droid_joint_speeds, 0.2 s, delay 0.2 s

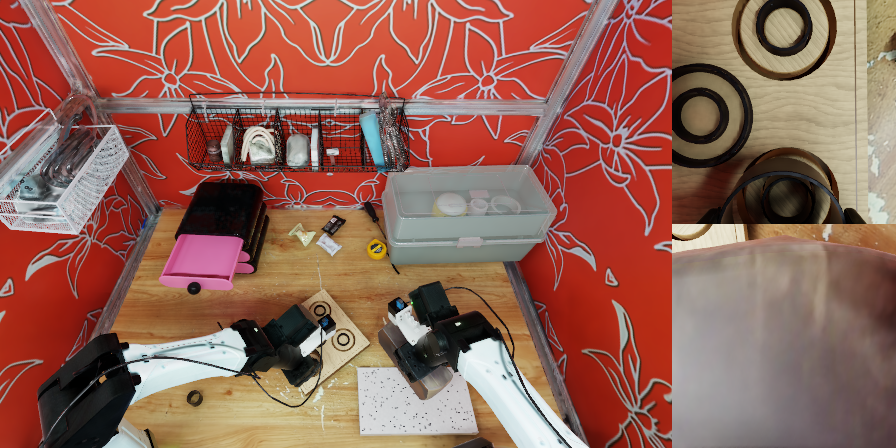R joints 20 65 50 -60 -3 -14, 207 -224 124, 21 13 -97, 54 -84 0, 65. L joints -52 96 55 -25 0 0, 224 12 53, 24 -32 -92, -80 -61 0, 57. Camera -74 -65 877, 66 2 -75, 2 -100 -1

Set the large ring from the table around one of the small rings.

[0.00, 0.00, 0.00, 0.00, 0.00, 0.00, 0.74, -0.04, 0.07, -0.01, 0.08, -0.02, -0.03, 0.44]
